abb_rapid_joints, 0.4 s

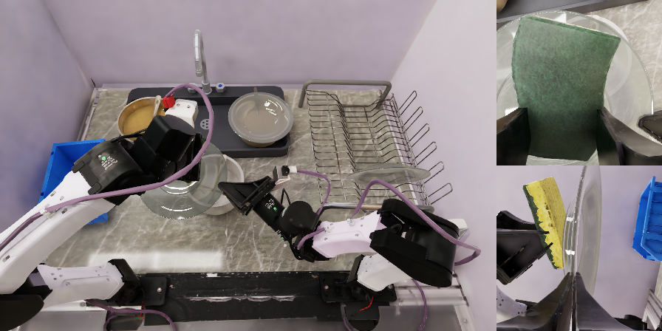R joints 61 87 21 75 16 87, 200 41 239, 69 70 19, 14 13 -98, 4. L joints -48 70 81 -60 -27 -26, 236 133 293, 75 -14 -65, -19 -98 -1, 53. Camera -121 9 860, 51 -3 -86, -2 -100 2
T_ROB_R: MoveAbsJ [61.4,87.2,21.4,75.3,16.1,87.2], vmax, fine, tool0;
T_ROB_R: g_MoveTo 4.1;
T_ROB_L: MoveAbsJ [-48.5,69.6,81.0,-60.3,-27.5,-26.2], vmax, fine, tool0;
T_ROB_L: g_MoveTo 52.6;

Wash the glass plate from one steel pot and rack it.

T_ROB_R: MoveAbsJ [61.2,87.1,21.4,75.7,15.7,87.4], vmax, fine, tool0;
T_ROB_R: g_MoveTo 0.0;
T_ROB_L: MoveAbsJ [-52.5,73.5,83.5,-62.4,-31.4,-32.3], vmax, fine, tool0;
T_ROB_L: g_MoveTo 30.1;
